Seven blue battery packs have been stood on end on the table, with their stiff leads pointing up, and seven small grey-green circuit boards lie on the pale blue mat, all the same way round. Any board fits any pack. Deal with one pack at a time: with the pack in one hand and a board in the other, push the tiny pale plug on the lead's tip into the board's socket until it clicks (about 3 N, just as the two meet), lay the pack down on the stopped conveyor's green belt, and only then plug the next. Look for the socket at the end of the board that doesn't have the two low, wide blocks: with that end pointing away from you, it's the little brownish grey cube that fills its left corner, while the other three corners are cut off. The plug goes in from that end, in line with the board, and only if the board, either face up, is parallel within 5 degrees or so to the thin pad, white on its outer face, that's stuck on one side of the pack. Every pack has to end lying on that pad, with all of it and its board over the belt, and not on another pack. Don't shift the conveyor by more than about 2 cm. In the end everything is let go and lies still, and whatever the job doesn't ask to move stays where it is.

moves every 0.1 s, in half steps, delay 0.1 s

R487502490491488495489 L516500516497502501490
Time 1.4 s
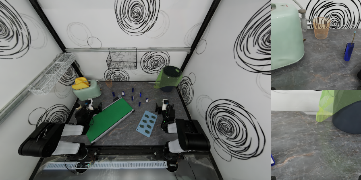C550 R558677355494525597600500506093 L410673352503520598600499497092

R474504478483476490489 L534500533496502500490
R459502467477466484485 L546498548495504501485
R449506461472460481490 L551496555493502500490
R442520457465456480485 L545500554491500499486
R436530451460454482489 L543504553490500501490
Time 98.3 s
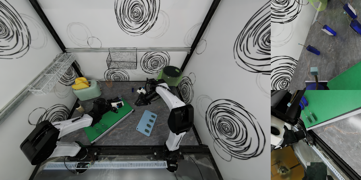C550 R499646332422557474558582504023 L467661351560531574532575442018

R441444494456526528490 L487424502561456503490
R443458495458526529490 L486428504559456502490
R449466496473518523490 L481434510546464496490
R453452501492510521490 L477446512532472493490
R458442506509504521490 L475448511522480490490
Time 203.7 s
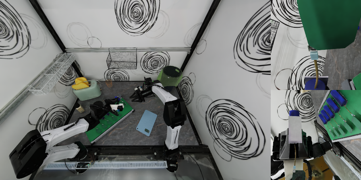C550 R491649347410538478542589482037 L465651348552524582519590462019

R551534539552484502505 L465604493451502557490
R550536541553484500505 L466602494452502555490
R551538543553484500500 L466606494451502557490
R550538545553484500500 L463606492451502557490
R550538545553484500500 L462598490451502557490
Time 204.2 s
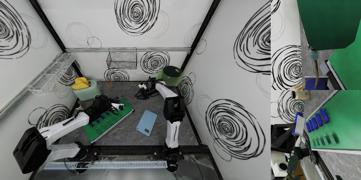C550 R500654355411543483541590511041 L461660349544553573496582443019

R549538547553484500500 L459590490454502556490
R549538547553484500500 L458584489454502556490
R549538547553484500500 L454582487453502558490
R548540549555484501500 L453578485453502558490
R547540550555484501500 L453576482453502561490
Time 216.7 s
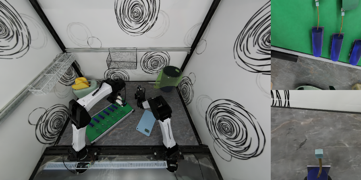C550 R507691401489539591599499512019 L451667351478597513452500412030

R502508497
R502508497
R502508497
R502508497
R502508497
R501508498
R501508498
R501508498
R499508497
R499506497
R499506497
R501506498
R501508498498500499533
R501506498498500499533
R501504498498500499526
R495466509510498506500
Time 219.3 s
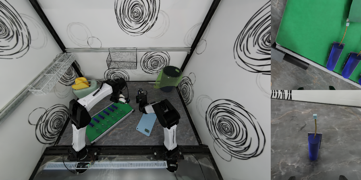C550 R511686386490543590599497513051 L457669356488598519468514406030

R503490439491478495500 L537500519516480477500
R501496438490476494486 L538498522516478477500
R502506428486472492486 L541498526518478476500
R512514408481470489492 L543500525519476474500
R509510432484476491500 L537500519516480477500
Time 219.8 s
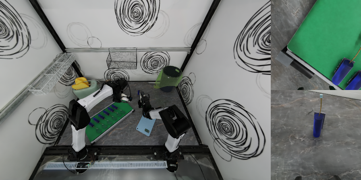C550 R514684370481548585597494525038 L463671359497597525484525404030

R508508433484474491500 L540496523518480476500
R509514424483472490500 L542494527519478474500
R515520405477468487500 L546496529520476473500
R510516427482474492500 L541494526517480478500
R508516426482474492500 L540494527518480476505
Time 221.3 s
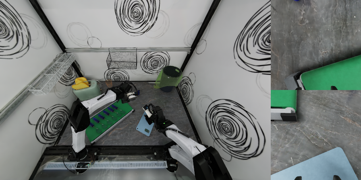C550 R523683329459569560576490564038 L480674366514587547527542413035

R514528411475474490500 L535494532522478478500
R514532404472470489500 L538496534523476476500
R516536396469468487500 L539500536522472474500
R517532394469468487500 L539504536522472474500
R516532392467462486500 L548508541524468470500
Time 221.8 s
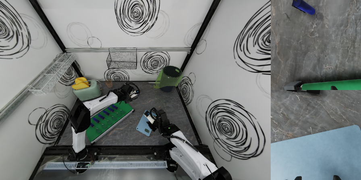C550 R527684315457577547566491575038 L485673369518580557543546422035

R514536391462456485500 L555516545526464467500
R512544410468464488500 L557524549527458465500
R504542433477474496500 L557530549528456463500
R497530457486484501500 L556528551529456461500
R496522467487490502500 L554518554531454458500
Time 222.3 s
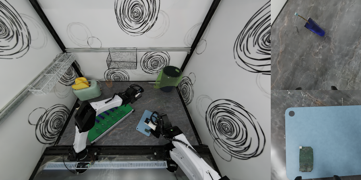C550 R530689303457585530551496586038 L495675374519570569563545437035

R494510478491494504500 L550510557532454456500
R493506480493494505500 L549502558535454455500
R493506480493496505500 L545496558536454454500
R493506480491496504500 L540498555536452454500
R494506483491496504500 L533502551536452454500
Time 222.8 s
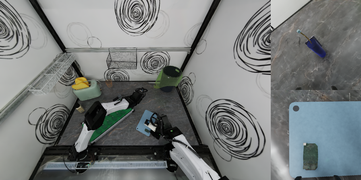C550 R530691301457585529550496587038 L503679380514557581582539458035

R498504487492498502500 L526506547535452455500
R499504490495498501500 L516510544535454455500
R499502495 L509510540532456456500
L503506532527464465500
L499504525526468467500
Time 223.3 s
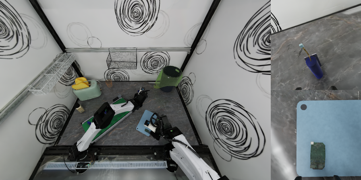C550 R529691299454586525548500588038 L508682388503541591596523487035

L499506522525468468500
L500510521525468468500
L499518518523470472500
L495522516518474476500
L495520513516478479500
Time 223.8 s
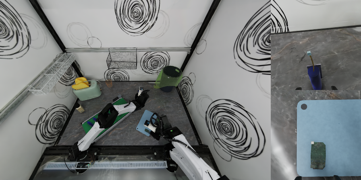C550 R529691299455586524548501588038 L509683391494531595600509503035

L495514509513484485500
L497510505511488488500
L498512503509492492500
L498514503508492493500
L499514502507494495500
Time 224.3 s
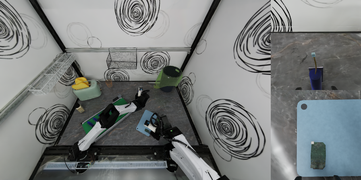C550 R529691299455586524548501588038 L508683393490528596600504509035

L499516502505494496500
L500510500
hold
L503494499
L502494501
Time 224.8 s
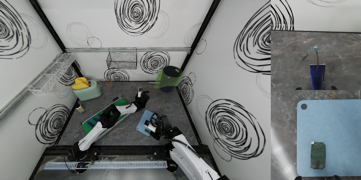C550 R529691299455586524548501588038 L508685393488526596599502512035

hold
hold
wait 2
R487514511 L499512513
R474524517 L496522523
R473526519 L495526525
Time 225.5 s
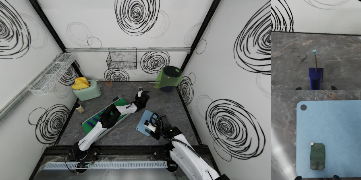C550 R528692299454586524548501588038 L508684393488525596599500512035

R479528520 L495536525497502505500
R483522525506508501500 L490534529497502505500
R484522521506506501500 L488528532
R488518516506506501500 L487522527
R495514513506506501500 L490518525
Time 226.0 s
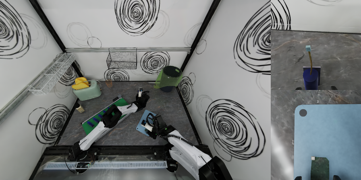C550 R524698301455587522547502588038 L509689397488525596599500513035

R499514509506504501500 L492516521
R501516505 L494518522
R501518503 L492520521497504505500
R504514500 L491520520497504505500
R507512500 L489520519497502505500
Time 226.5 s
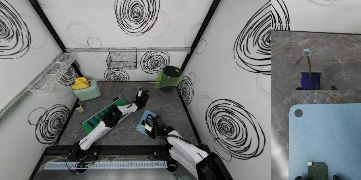C550 R524701302455586524548501588038 L509690399488524596599500512035

R507508500 L491516516
R506508497 L493512512
R506508497 L492512509
R506508497 L492512509
R505508496 L493510508
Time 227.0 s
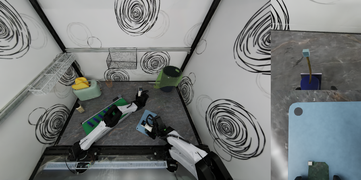C550 R524701302455586525548500588038 L508691400488524596599500512035

R505508496 L494508506
R506508494 L498506503
R506506494
R506506494
R506506494
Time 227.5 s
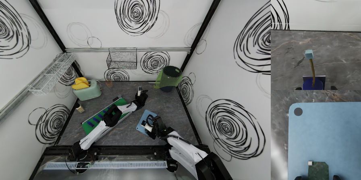C550 R524701302454585526548500587038 L507692402488525596599502512035

R505506496
R505504496
R505504496
R505504496
R505504496
R505504496
R505504496
R502504497
R502502497
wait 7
R501502498498500499462 L501500498500500500465
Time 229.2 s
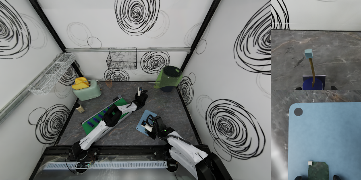C550 R524701302454585526548500588038 L507693402488525596599502511035

R501502498498500499462 L501500498500500500465
R502498501500502500478 L500500500500500500482
R502498501500502500478 L500500500500500500482
R502498501500502500478 L500500500500500500482
R501482503 L500484496
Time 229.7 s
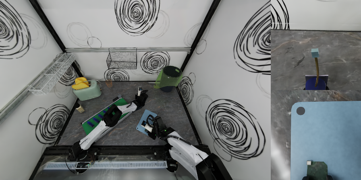C550 R525701302454585525548500588023 L507693401488525596599502512018

R499466502497502501490 L501470491
R493442508483508509490 L497448482
R484424516472516516490 L490426473
R463400536467520525490 L473406459505508512490
R447390541463520532490 L465384448514516520490
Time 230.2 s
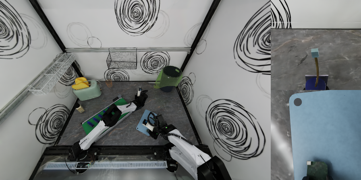C550 R528697301459589517554508584023 L505692399488527595599506511018

R439390541463520536490 L456374445521522524490
R440394540463520536490 L460364449530526520490
R447412532472516532490 L474374464530522512490
R446414534473516531490 L472382465530522512490
R442412536472518532490 L465390461529524517490
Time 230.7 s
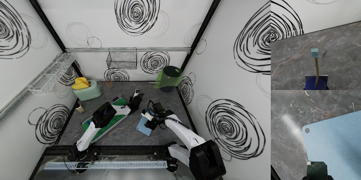C550 R522682307452588501562534571023 L495684388494523597597526500018

R446416538478518531490 L464400463526522515490
R445412544477520533490 L463394460527522513490
R446408542472520532490 L457388462529524514490
R449416540476518530490 L455398465527520513490
R447412541475518532490 L453396466529522514490
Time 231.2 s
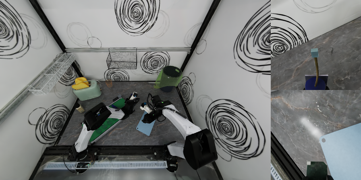C550 R516671313444583490566551555023 L487678378505517598590542489018

R446408538470520531490 L451396460529524517490
R449414540476518530490 L456408461526522515490
R448410542473520531490 L455404458528522516490
R448408539470520531490 L453402454529524517490
R450414538474518529490 L458414457526522515490
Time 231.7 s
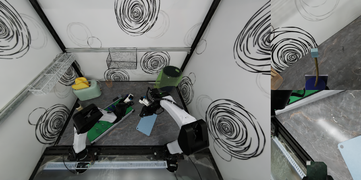C550 R510662318437576483567564539023 L479672372513511598582555483018

R449410540473520531490 L454412455527524518490
R448404539468522532490 L455410451527526520490
R453416538474518529490 L461424455525522517490
R449416537470520531490 L466422455526524519490
R446416534465522533490 L471424451528528523490
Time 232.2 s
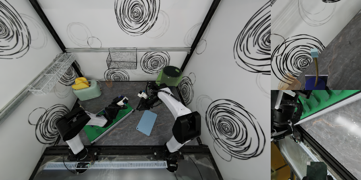C550 R503649325429566476564575515023 L468664363525507597567570477018

R433416536461526535490 L471430442528532532490
R426422532458526536490 L480426442529534533490
R441438522470520531490 L497442457524526523490
R439452518472518532490 L509460461521526528490
R440462516473518535490 L515476465519526532490
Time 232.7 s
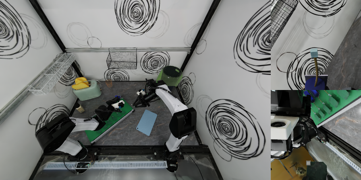C550 R497643328420554473558580487023 L463654356538501593552582478018

R446468513479514532490 L509480468515522527490
R451466513491508527490 L506474473513516514490
R454456520506504526490 L503474479510510506490
R455456518511500525490 L499478481508506502490
R460460514512498523490 L499478481507504500490
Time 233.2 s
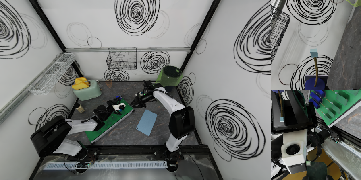C550 R491645329415545473552579467023 L466654353547504588537590477018

R465460512513498521490 L499474481506504497490
R467462513511498520490 L496472484506502497490
R469464514511498520490 L496474484507502495490
R468466516511496520490 L495472485507502495490
R470466513511496520490 L496474486507502495490
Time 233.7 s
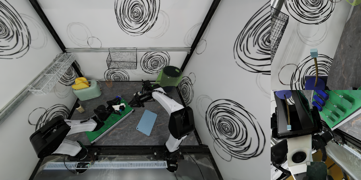C550 R488645330414544475550580467023 L466654352547505588535591476018

R473468510510494519490 L498474487507502495490
R476468509510494519490 L501482491506502497490
R479468509510494519490 L500490496
R479468509511494518490 L501496498
R477468508510494519490 L500496500
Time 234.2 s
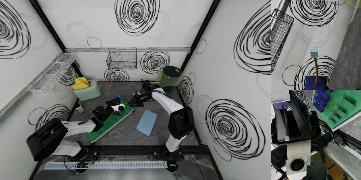C550 R487645331413543475550580467023 L465651351548501588537591479018

R479470509509496517490
R483474509508496514490
R491480508507498508490
R497488505504500505490
hold
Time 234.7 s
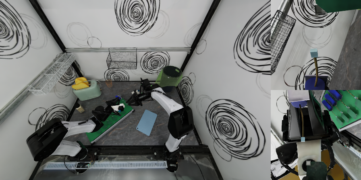C550 R484641332411538475544585471023 L466650350548500588537591480018

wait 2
R504502498
R502502497
R502502497
R502502497
R502502497
R503502499
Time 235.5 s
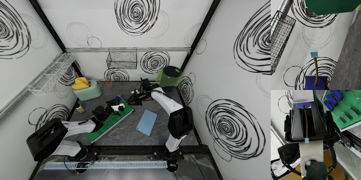C550 R484641332411537475543586472023 L466650350548500588537591480018

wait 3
L504502498
R502498501 L506502497500502500490
R502498501 L507502495
L511502493500504500490
L514502492
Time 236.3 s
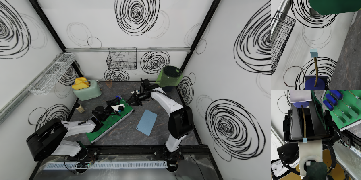C550 R484641332411537474544585471023 L466650350549500587537591479018

L514500492500504500490
R500502504 L510500494
R499508506 L506500497
R496512511 L506498497
R492516514 L507496495501504498490
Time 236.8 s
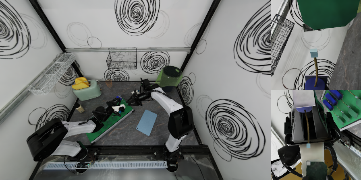C550 R484641332411537474544585471023 L467651349550500587537591479018

R492524518504502498490 L511482493505506496490
R491534520 L514470492507508492490
R489548526502504492490 L523452483513514489490
R489560535504506489490 L532436477518520485490
R487568546506508485490 L543420465523526481490
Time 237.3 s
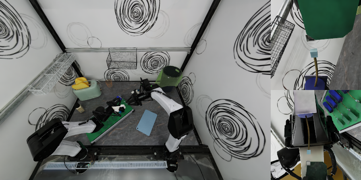C550 R483642333411538475544586473023 L468650349551499586537591479019

R485578558507510483490 L556404454529534478490
R485584565511512481490 L565392443533540475490
R486588573512512479490 L573380433537548473490
R486582568514512480490 L575376434538548471490
R490580566516512479490 L576374433538548471490
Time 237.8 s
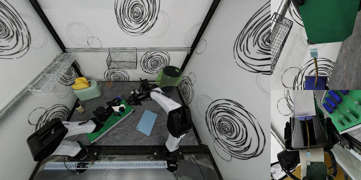C550 R482643334411537475543585471023 L467651349549501587536591478019

R492576562517512478490 L575374434538548471490
R492576562517512478490 L575374434538548471490
R492576562517512478490 L576374433538548471490
R492576562517512478490 L576374433538548471490
R492576562517512478490 L575374434538548471490
R492576562517512478490 L575374434538548471490
R492576562517512478490 L576374433538548471490
R492576562517512478490 L576374433538548471490
R492576562517512478490 L575374434538548471490
R492576562517512478490 L576374433538548471490
R492576562517512478490 L576374433538548471490
R500500500500500500490 L500500500500500500490
hold
L504496498
R500506504 L505496496
R500506504 L505496496
R500506504 L505496496
R500504504 L504496498
R500504504 L504496498
R500504504 L504496498
R500504504501500498515 L504496498
R500504504501500498515 L504494498
R500504504501500498514 L504494498
hold
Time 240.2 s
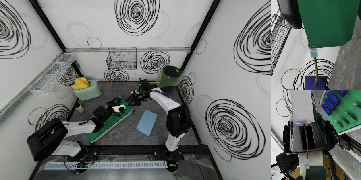C550 R482644335411539475545585472036 L468651349551501586536591478019

L496498502
L496498502
R520498514496500502508 L488502500493498508490
R540494530496500502508 L481506496487498515490
R566494529501500503511 L479516497480500523490
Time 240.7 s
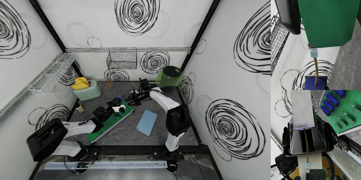C550 R483645336411539476545585472042 L468651348551502586535591477019

R584498518502498504508 L484526500474502529490
R581500496502496504500 L486540508470500531490
R579502483509492505508 L487550511466502538490
R579504479515492506507 L485556510463502541490
R563502479515494506500 L486548508468502535490
